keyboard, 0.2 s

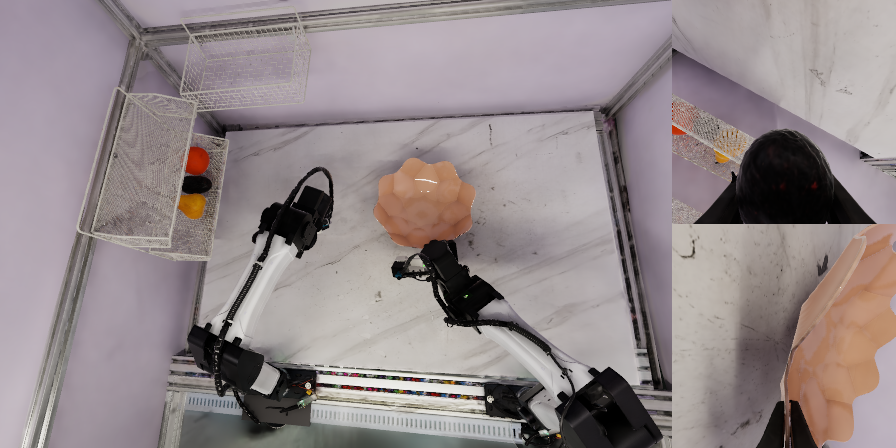R 97 888 198, -12 73 67, -14 -68 72, 4. L -286 789 212, -61 76 21, 19 39 -90, 49. Camera 977, -16 95 28, 99 16 0

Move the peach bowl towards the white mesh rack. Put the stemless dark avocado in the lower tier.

R> a28 s12 i1 q3 x4 L> a36 r16 w4 k6 e4 j8 x43
